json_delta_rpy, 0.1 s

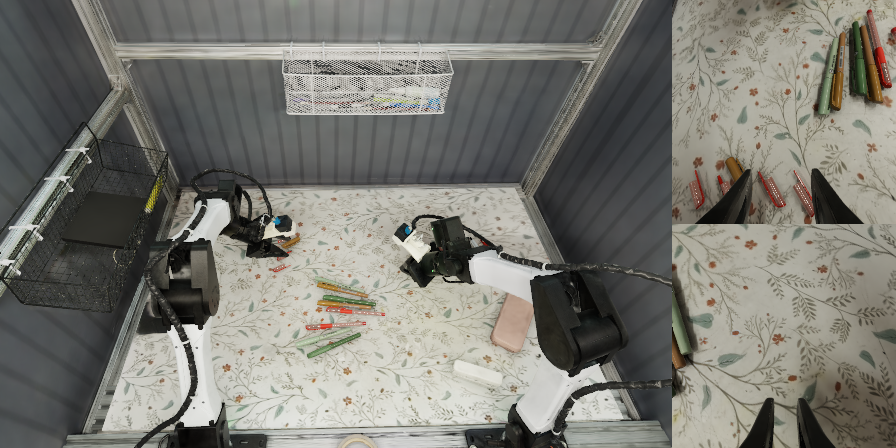R 405 -129 59, 45 45 -77, 71 -70 1, 19. L 450 188 98, 9 -73 -68, -98 7 -20, 46. Camera -134 61 877, 64 -1 -77, -2 -100 -1

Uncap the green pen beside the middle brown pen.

{"right": {"position": {"x": -2.0, "y": 9.0, "z": -0.2}, "rotation": {"roll": 0.0, "pitch": -0.1, "yaw": 1.7}}, "left": {"position": {"x": 0.3, "y": 0.0, "z": 0.4}, "grip": 0.49}}
